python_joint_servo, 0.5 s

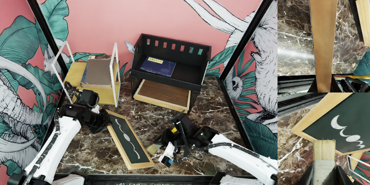R joints 43 69 47 -34 -24 -106, 172 -44 137, 9 65 -76, 36 69 63, 37. L joints -12 70 66 -64 21 -47, 245 193 193, 27 -42 -87, 44 -74 50, 14. Camera -120 52 880, 63 0 -77, 1 -100 0
right.servo_j([0.752, 1.198, 0.814, -0.588, -0.411, -1.856])
right.gripper.move(0.037)
left.servo_j([-0.206, 1.214, 1.146, -1.124, 0.367, -0.815])
left.gripper.move(0.014)

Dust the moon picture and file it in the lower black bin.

right.servo_j([0.585, 1.147, 0.865, -0.732, -0.454, -1.922])
right.gripper.move(0.000)
left.servo_j([-0.226, 1.265, 1.417, -1.327, 0.346, -0.863])
left.gripper.move(0.000)
